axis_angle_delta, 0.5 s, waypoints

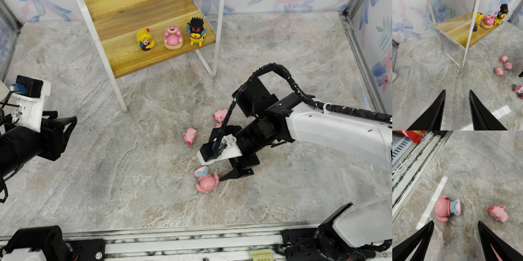R 191 -63 59, -16 62 -77, 94 35 8, 78. L 252 259 197, 77 -29 -57, -36 -93 -1, 45. Camera -41 -4 701, 45 -2 -89, -5 -100 0

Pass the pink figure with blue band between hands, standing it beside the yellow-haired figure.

right position: -1.6 0.1 -0.4; rotation: -0.06 0.82 0.57 4.9; gripper: 7.8
left position: 0.0 0.0 0.0; rotation: -0.53 -0.27 -0.80 0.1
